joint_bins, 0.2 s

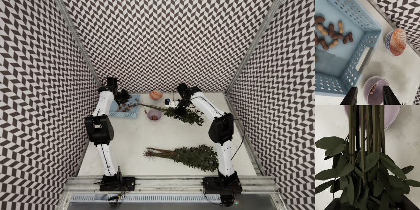R joints 25 127 122 -73 -17 -52, 412 -58 143, 6 35 -94, 98 -20 -2, 72. L joints 5 119 112 -53 24 -35, 515 282 181, 47 -37 -80, 41 -71 57, 34. Camera -115 55 888, 63 2 -78, 0 -100 -2

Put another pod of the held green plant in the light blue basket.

128 128 128 128 128 128 182 126 128 127 126 132 125 93
